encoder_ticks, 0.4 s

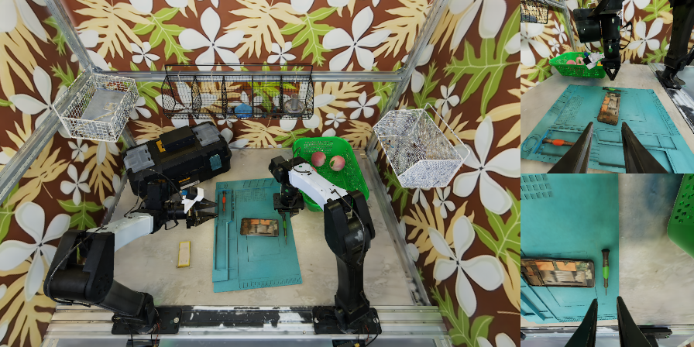R joints 26 116 95 -73 -2 25, 325 -139 87, -8 -1 -100, 3 -100 0, 21. L joints -6 89 41 6 69 38, 305 116 159, 17 -96 -24, -98 -17 1, 38. Camera -124 -43 886, 63 0 -78, 0 -100 0
2346,3365,3124,1216,2030,2327,21,1978,3056,2517,2121,2834,2486,38

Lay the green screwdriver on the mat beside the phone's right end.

2347,3349,3132,1208,2028,2328,22,1978,3056,2517,2121,2834,2486,38
